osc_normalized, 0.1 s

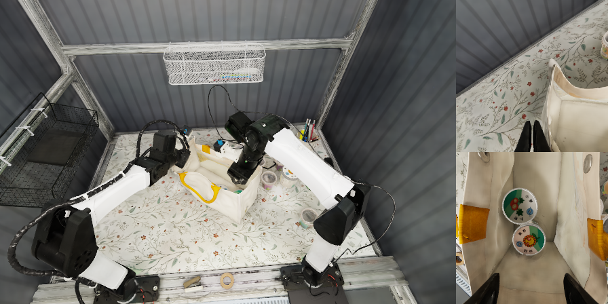R 274 -85 246, 15 19 -97, 81 -59 0, 60. L 439 130 205, 81 -17 -56, -42 -84 -35, 5. Camera -115 -22 825, 64 -4 -76, -7 -100 -1

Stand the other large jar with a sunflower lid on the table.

[-0.002, 0.009, -0.084, -0.032, 0.059, -0.001, -0.30, 0.000, 0.000, 0.000, 0.000, 0.000, 0.000, 1.00]
